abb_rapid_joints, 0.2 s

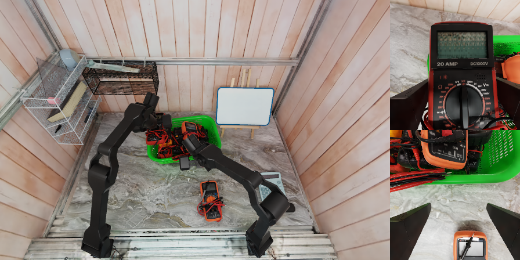R joints 39 97 73 -44 14 30, 327 -88 115, 43 5 -90, 11 -99 0, 86. L joints -21 128 126 -62 -4 -26, 502 127 165, 44 -9 -89, 7 -99 13, 82. Camera -116 -59 907, 63 -1 -78, -1 -100 0
T_ROB_R: MoveAbsJ [39.5,97.1,73.2,-43.7,13.8,30.2], vmax, fine, tool0;
T_ROB_R: g_MoveTo 86.0;
T_ROB_L: MoveAbsJ [-20.7,127.5,126.1,-62.3,-4.2,-25.6], vmax, fine, tool0;
T_ROB_L: g_MoveTo 81.8;

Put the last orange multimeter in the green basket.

T_ROB_R: MoveAbsJ [40.1,95.2,69.7,-43.0,13.7,31.1], vmax, fine, tool0;
T_ROB_R: g_MoveTo 85.7;
T_ROB_L: MoveAbsJ [-21.8,127.4,126.3,-62.3,-3.6,-26.3], vmax, fine, tool0;
T_ROB_L: g_MoveTo 41.7;
